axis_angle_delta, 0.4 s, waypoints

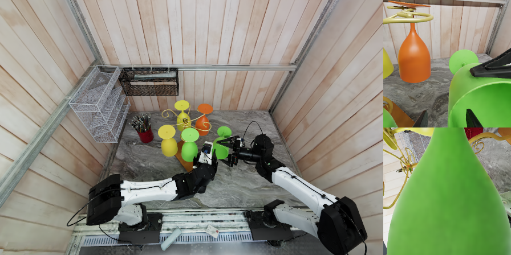R 248 -66 261, 28 95 -13, -32 -3 -95, 81. L 243 -23 262, 93 -33 -15, -33 -94 6, 37. Camera -124 66 882, 63 -1 -78, -2 -100 0

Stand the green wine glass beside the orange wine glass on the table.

right position: 0.0 0.0 0.0; rotation: -0.26 -0.85 0.46 0.7; gripper: 7.1
left position: 0.4 -0.4 0.2; rotation: -0.62 -0.48 -0.62 0.6; gripper: 3.2
